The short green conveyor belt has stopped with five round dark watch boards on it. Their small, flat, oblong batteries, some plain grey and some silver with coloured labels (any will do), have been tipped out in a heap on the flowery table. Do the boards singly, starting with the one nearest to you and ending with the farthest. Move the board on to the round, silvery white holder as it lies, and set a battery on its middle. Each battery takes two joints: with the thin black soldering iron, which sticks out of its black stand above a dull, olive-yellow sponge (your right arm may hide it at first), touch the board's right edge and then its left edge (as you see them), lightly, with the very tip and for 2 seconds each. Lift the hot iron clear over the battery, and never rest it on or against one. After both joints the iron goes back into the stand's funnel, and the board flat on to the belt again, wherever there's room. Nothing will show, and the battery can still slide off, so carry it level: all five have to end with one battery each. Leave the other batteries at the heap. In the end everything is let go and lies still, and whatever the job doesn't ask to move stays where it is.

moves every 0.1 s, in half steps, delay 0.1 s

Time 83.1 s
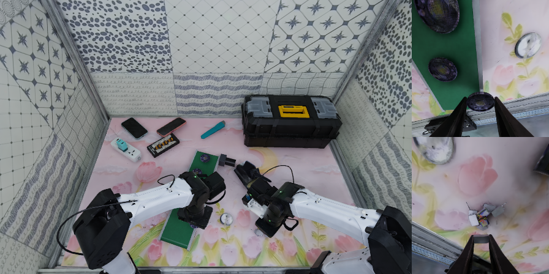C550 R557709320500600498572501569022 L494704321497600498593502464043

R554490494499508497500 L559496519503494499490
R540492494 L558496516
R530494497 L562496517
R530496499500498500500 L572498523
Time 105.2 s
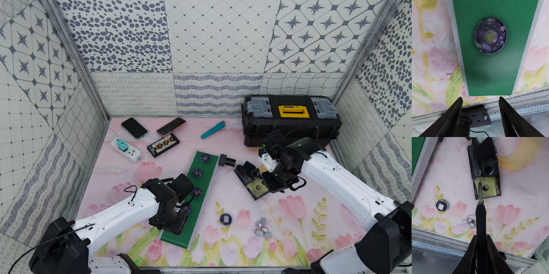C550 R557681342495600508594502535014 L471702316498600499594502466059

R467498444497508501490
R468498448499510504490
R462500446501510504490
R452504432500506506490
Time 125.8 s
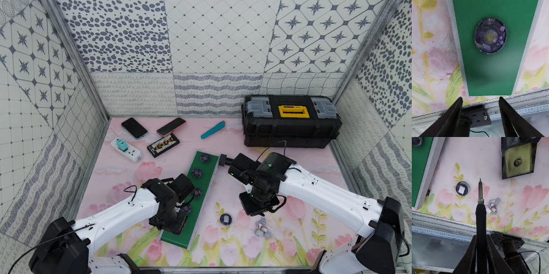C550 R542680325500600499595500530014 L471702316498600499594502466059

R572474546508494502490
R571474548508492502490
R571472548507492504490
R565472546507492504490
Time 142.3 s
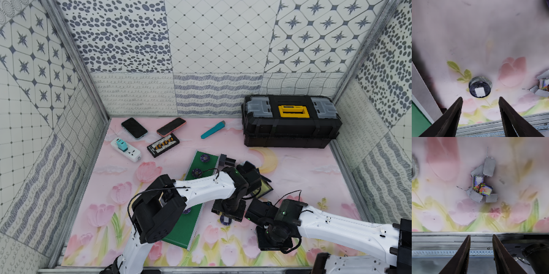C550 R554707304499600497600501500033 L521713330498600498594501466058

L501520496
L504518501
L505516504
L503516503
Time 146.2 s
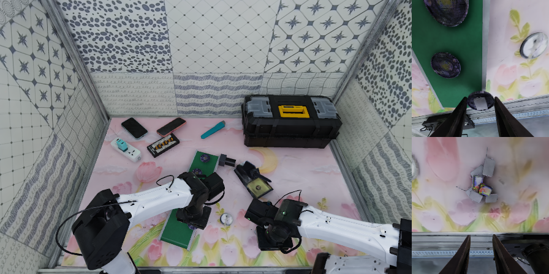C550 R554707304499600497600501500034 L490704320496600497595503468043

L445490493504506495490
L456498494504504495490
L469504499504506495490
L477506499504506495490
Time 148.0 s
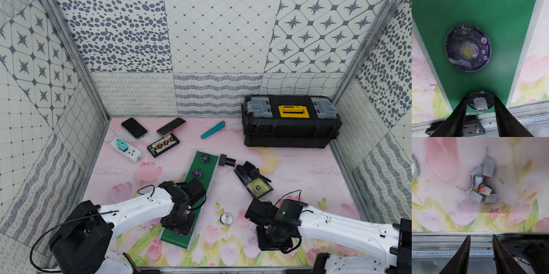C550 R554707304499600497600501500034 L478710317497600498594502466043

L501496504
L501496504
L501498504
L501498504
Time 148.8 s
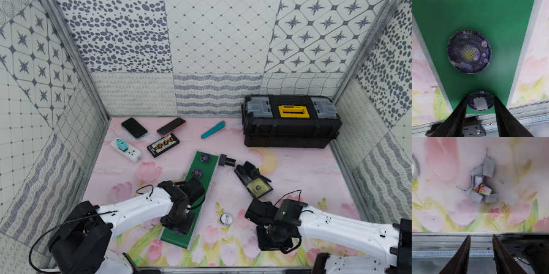C550 R554707304499600497600501500034 L479710318499600499594501466043

L499498496
L499498496
L497498495
L497498495
L497498495
L499500496
hold
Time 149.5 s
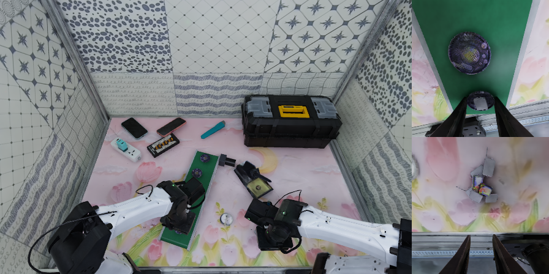C550 R554707304499600497600501500034 L479710318499600499594501466043

hold
hold
hold
hold
L502500501500500500515
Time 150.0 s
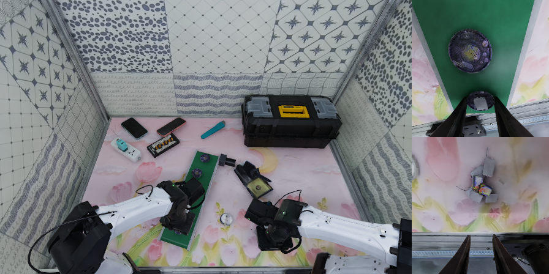C550 R554707304499600497600501500034 L478710318498600499594501466043

L500500500500500500515
L500500500500500500511
hold
hold
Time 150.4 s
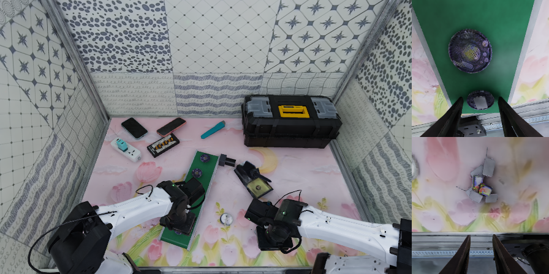C550 R554707304499600497600501500034 L478710318498600499594501466057

hold
R501500504500494500500 L500486500
R501500509500486500500 L500474500
R501502517500472500500 L502458501
R502502526500460500500 L505448504
R502504532500452500500 L504450514
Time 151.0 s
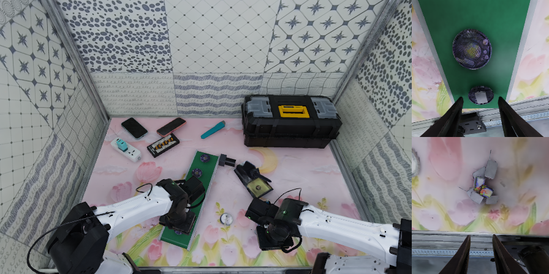C550 R555707305500600497600501507034 L478707318498600498594502466057

R497502535502446501500 L504458522
R492500537501446503500 L508472547
R490498539503446503500 L510488568
R489500534503454505500 L511500571
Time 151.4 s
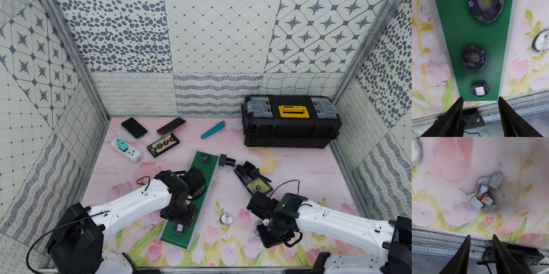C550 R556708309502600496595500530034 L480700323499600500594501467057

R491500535503452505500 L512502569
R490500537503450505500 L514498567
R491500541503446503500 L512506550
R489500543503442503500 L506520527
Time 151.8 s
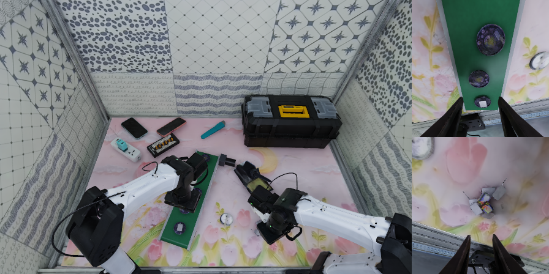C550 R557708313502600496586500550034 L482700334498600499594502467057

R490500545503440505500 L502524507
R492500546503440505500 L503526505
R492502544503440505500 L501522504
R491502543501438504500 L501518504
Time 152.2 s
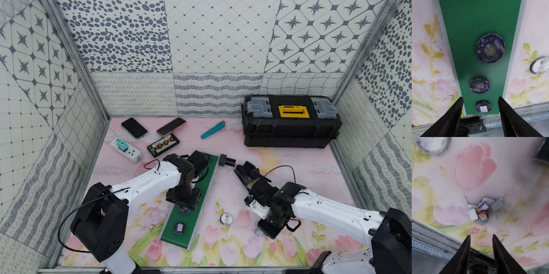C550 R557708319503600496570501571034 L482702336498600499594502466057

R491502543501438504500 L501514504
R491502543501440504500 L499514502
R491502543503440505500 L499514502
R493502542503440505500 L499512502
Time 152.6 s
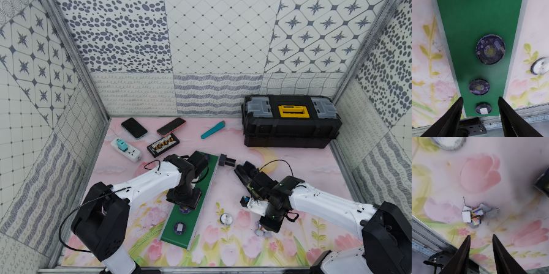C550 R558709324503600496548502588034 L482703336498600499594502466057

R492502539503446505500 L499506502
R491502535501452504500
R490508526501466504500
R490512518501478504500
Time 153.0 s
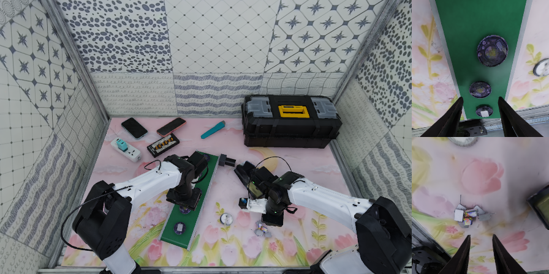C550 R558709328504600497525502597034 L482704337498600499594502465057

R489516513501488504500
R491516510501494504500
R494520505
R495524503
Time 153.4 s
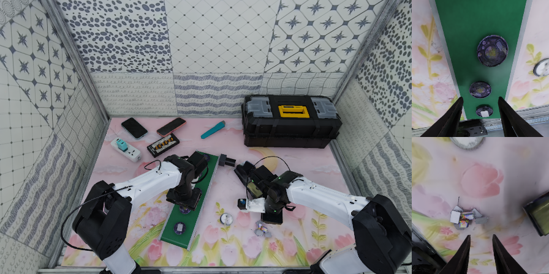C550 R557710330503600499518500598034 L482704337498600499594502465057

R497522501
R497516501
R497512501
R498510499
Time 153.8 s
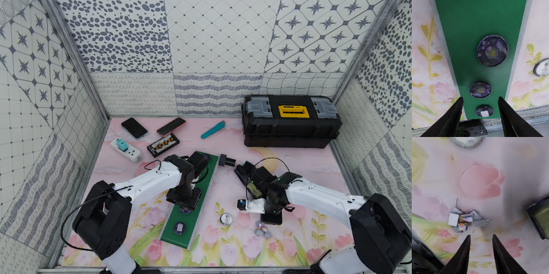C550 R557712330503600499517500599034 L482704337498600499594502465057

R498510499
R498510499
R496508499
R497506497
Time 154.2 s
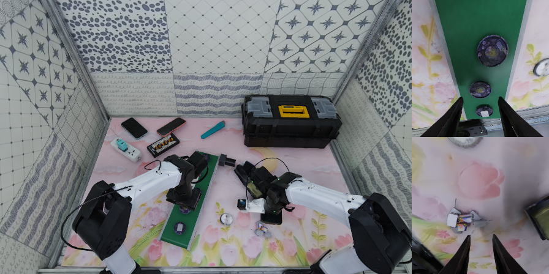C550 R557712331503600499517500598034 L482704337498600499594502465057

R497504497
R497502497
hold
hold
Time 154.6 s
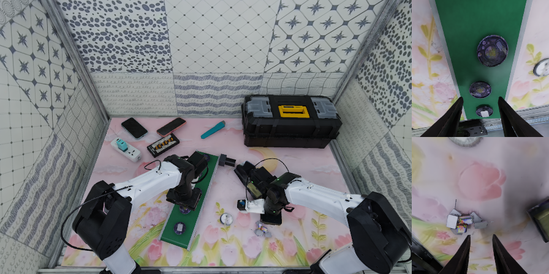C550 R557713330502600499517501598034 L482704337498600499594502465057

hold
hold
hold
R497510497 L500512500
R495518496 L498520499
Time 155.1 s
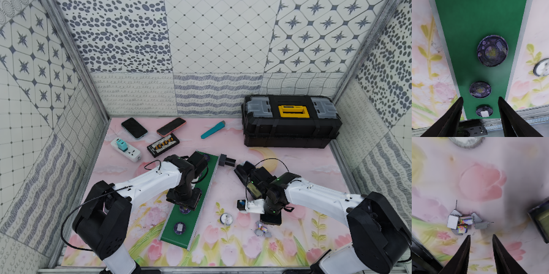C550 R557713330502600498517501598034 L482704336498600499594502465057

R495522494 L500524500
R495520496 L505522506
R494516500 L507522511
R493516502 L507522511
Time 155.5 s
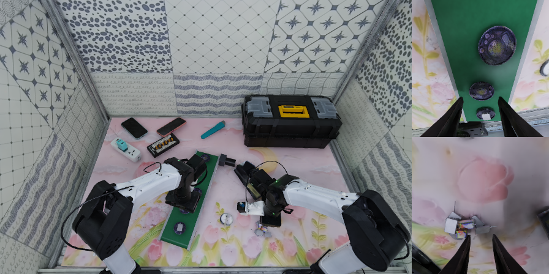C550 R557717330502600497517502598034 L481707335497600498594502466057

R495516503 L506524508
R497516503 L506522508
R499514504 L508520509
R499508504 L508514509
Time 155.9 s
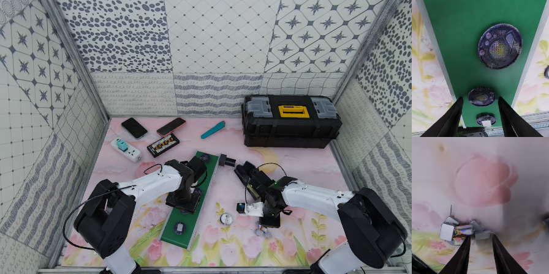C550 R557719330502600498517502598034 L481710335497600498594502466057

R497504501 L506510508
L506506508
L505506506
L505506506
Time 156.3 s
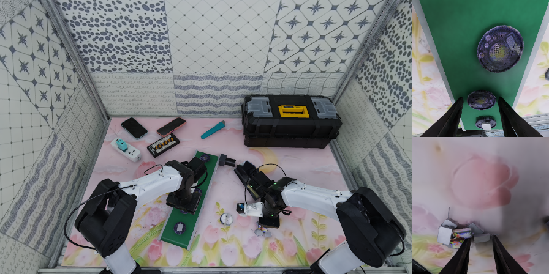C550 R557720330502600498517502598034 L481710336498600498594502466057

L505506506
L503506505
L503504505
L503504503
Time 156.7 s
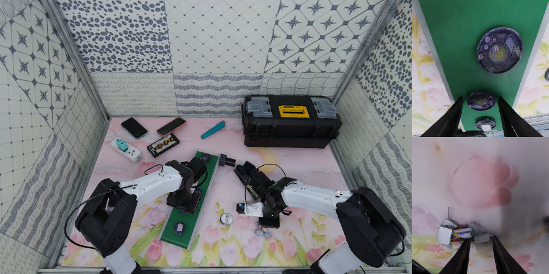C550 R557720330502600498517502598034 L482711336498600499594501466057

L503504503
L503504503
L504500501
R499500497 L502498501
R499500497500502500483 L502498501498500499476
R500500500500502500483 L503498503500500500476
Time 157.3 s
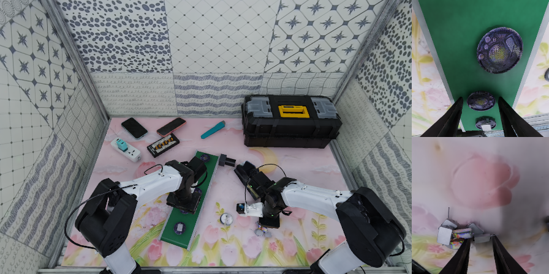C550 R557720330502600498518502598030 L482711336498600498594501466051

R500498500500502500491 L501498503500500500487
L501498503500500500490
L501498503500500500490
L501498503500500500490
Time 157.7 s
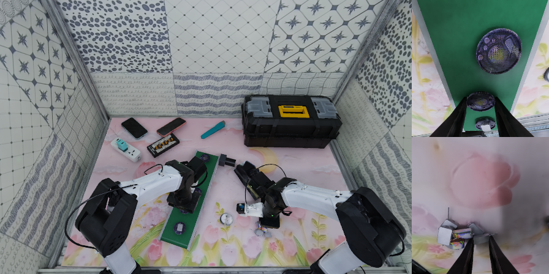C550 R557720330502600498518502598022 L482711336498600498594501466043

R500484500500500500506
R500470500
R501454498 L501484503
R499440502 L501472503
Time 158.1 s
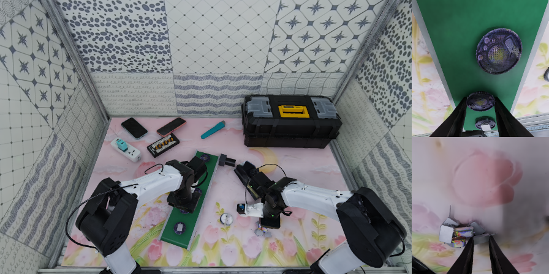C550 R557719329503600497519502598022 L482711336498600498594501466043

R503448497502512501500 L502456501
R510462488500522500500 L499444497
R520476477499536497500 L507446492
R525480474499544497500 L515448486
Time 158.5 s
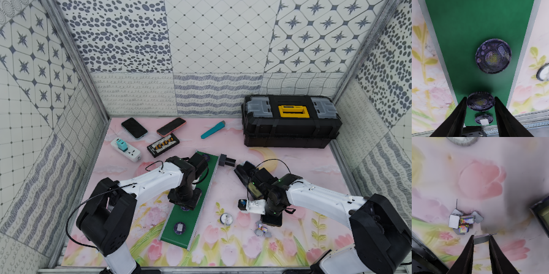C550 R558713329502600498525501597022 L483707338499600499594501466043

R528484471499548497500 L542464480
R530488470499546497500 L565478472
R525490474499540497500 L567492473
R524490478499538497500 L569502474497494503490
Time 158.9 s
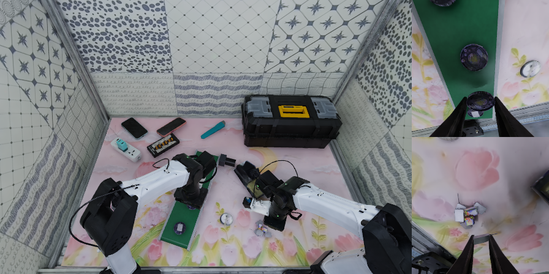C550 R561711325501600498544501590022 L491703336499600499593501463043

R525490481498540499500 L570500476499490502490
R525490481500538500500 L576498480500490500490
R526490479500538500500 L580498479500492500490
R521490479501536498500 L577498480500492500490
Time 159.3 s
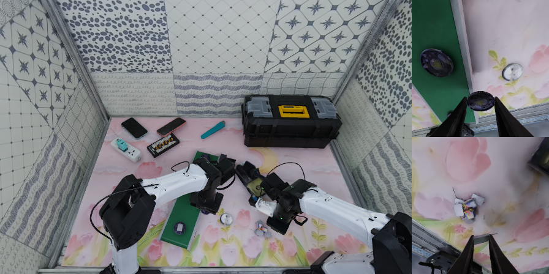C550 R564709322501600498559501580022 L503705333498600498593501462043

R521492481499536497500 L571498480500492500490
R517494485499528497500 L546494481499492502490
R516496488499522497500 L535494482499492502490
R514496490499518497500 L530492484499492502490
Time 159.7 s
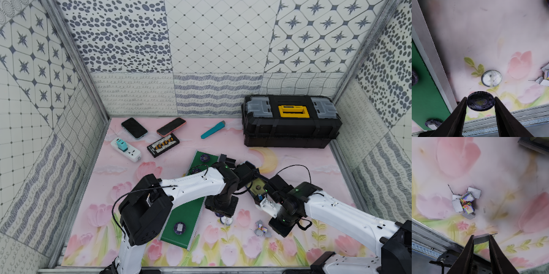C550 R566708320501600497571501571022 L515707331499600499593501463043

R513496493501514498500 L530492484499492502490
R513496493500512500500 L528492484499494502490
R510496495500510500500 L517492486
R508496496501506498500 L506496489
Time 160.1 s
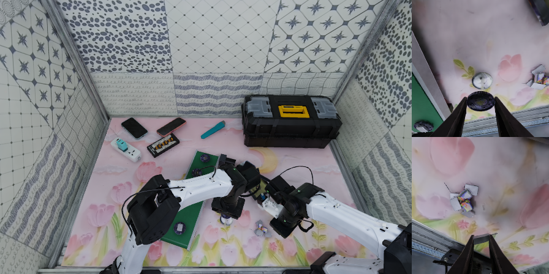C550 R567708319501600497575502566022 L520708330499600499593501464043

R505498497 L499500491
R505498497 L497504491
R507498498 L497504491
R504498499 L497508491
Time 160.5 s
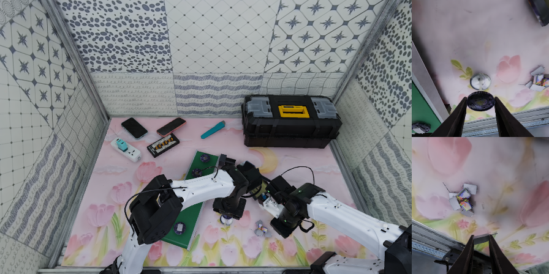C550 R567708318501600497577502564022 L521709330499600499594501465043

R504498499 L495512490
L495512490
L495508490
L495502490
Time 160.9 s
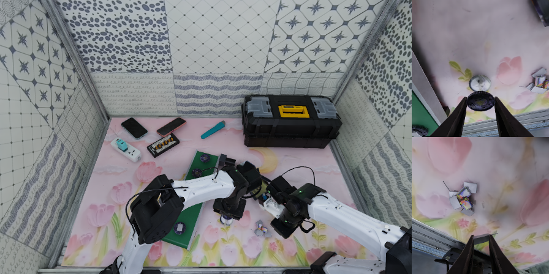C550 R568708318501600497577502564022 L521710330499600499594501465043

L493500489
L493498487
L495498490
L498494493
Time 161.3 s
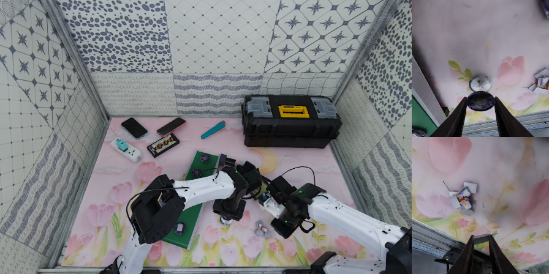C550 R568708318501600497577502564022 L521711330498600499594501466043

L497494497
L496494499
L496494499
L496494499
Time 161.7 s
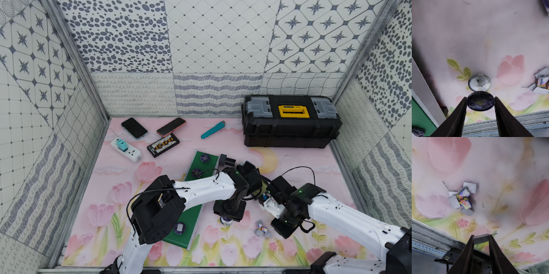C550 R568708318501600497577501564022 L521711329498600498594501466043

L498494499
L497494501
L499492502
L499494502
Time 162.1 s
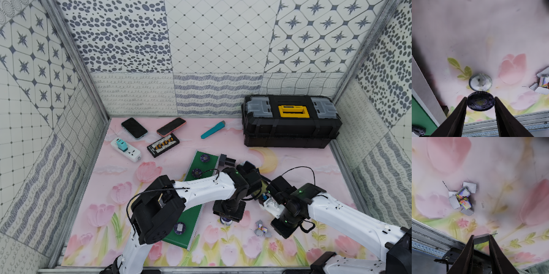C550 R568708318501600497577501564022 L521711329497600498594502466043

L501494503
L501494503
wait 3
L501506504
L500512508
L500522513
L501530517
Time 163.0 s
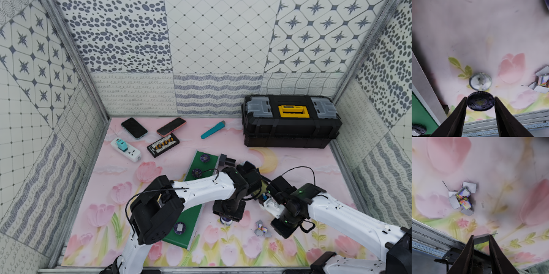C550 R568708318501600497577501564022 L521711329498600498594502466043

L502528515
L500534513
L500540508
L500544506
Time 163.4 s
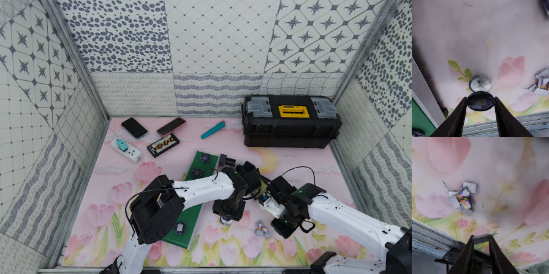C550 R568708318501600497577501564022 L521712330499600499594501467043

L500544506
L503544505
L502546501
L503546499
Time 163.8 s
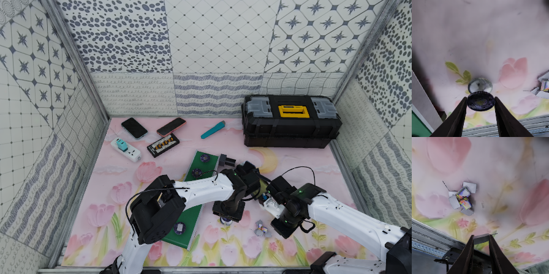C550 R568708318501600497577501564022 L521714330500600499594500467043

L503542499
L502536501
L499532502
L499532502
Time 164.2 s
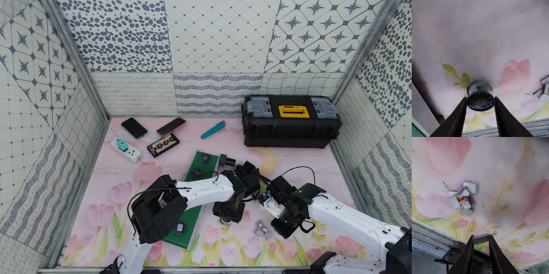C550 R568708318501600497577501564022 L521716330500600499594500467043

L497532501
L497532501
L497526501
L500516500
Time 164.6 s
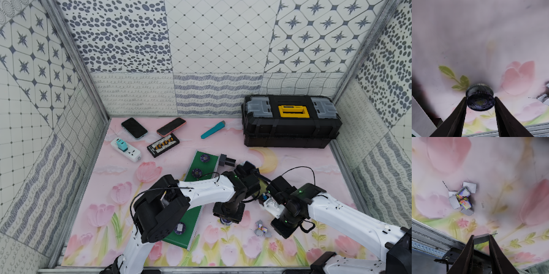C550 R568708318501600497577501564022 L521718330499600499594501467043

L502504501
hold
hold
L501500503500502500522
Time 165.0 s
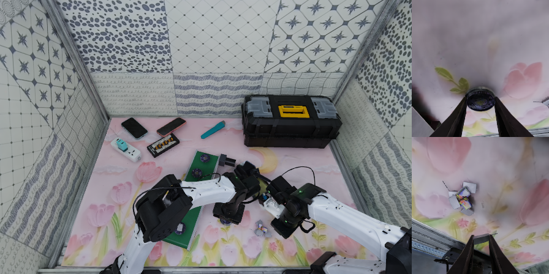C550 R568708318501600497577501564022 L521720329498600498594502466043

L501500503500500500522
L504500501501500498516
L514500496497500495500
L514500496498500493500
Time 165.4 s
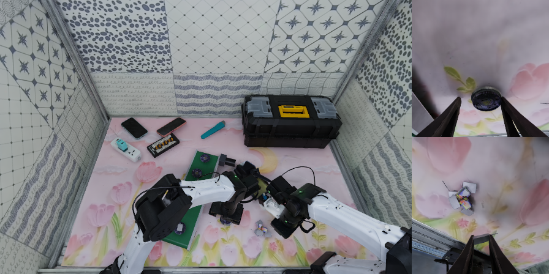C550 R568708318501600497577501564022 L519719330494600499594505467064

L514500496498500493500
L516488497498500493500
L514474496498500493500
L514458496498500493500
L516442497498500493500
R482500505499492502500 L493432502498500493500
R466500508499484502500 L467428504
R445498516500476500500 L439426506
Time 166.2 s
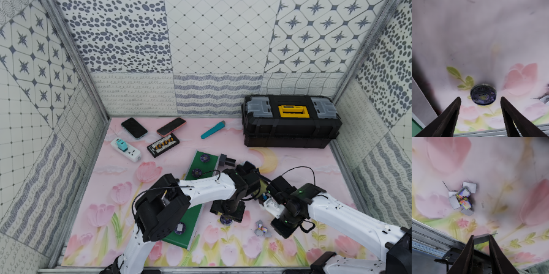C550 R567708318501600497576501565022 L520716331496600499594504466064

R425494525501468503500 L421428511
R417490530503466503500 L412436512
R414492532503464503500 L411448510
R416494528503462503500 L412456508
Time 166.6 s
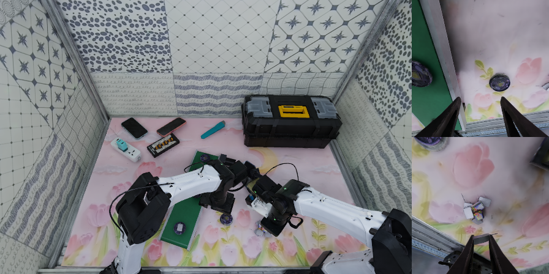C550 R558708320502600496566502575022 L509707335497600500595503468064

R416494526501462503500 L412460506496506499500
R418494527501460503500 L412466508497506497495
R416494526501460503500 L411472510499506497495
R418496522501460503500 L411476510499506497500
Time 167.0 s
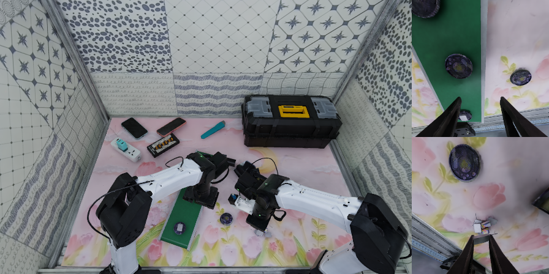C550 R545707324502600497551502586022 L495704338497600499595503468062

R416498520500458500500 L415482511499506496500
R418498520500458500500 L419488512499506496500
R425498518498462499500 L427490511499506496500
R451500510499470497500 L453490508502506494500
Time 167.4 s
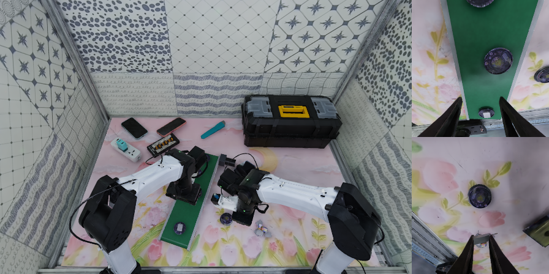C550 R532706329501600498534501594022 L480704341496600497595503468060

R459500504497474497500 L471488506502506492500
R464502501497474495500 L480486504502506492500
R461502503497476495500 L480486504504504493500
R464504501497478497500 L482486505504502493500
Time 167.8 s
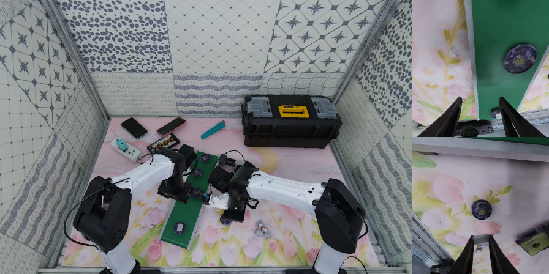C550 R525706331501600499524501597022 L473704343496600497594503466060

R475504499497482497500 L489486501502502492500
R487510496497488497500 L496484501502500494500
R491516495497490497500 L501484498502500494500
R494522494497492497500 L503484497502500494500
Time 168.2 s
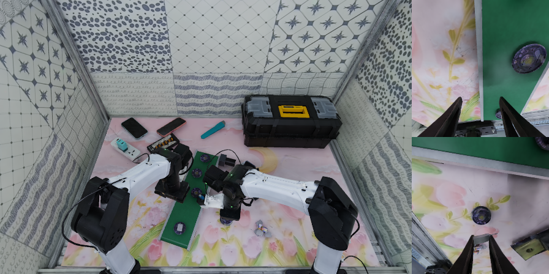C550 R522706332501600499518501598022 L471705343496600497594503466060

R494524494497494497500 L503484497502500494500
R494526494499494497500 L503484497502500494500
R495528494499494496500 L503484499502500494500
R496526492497494495500 L501488498
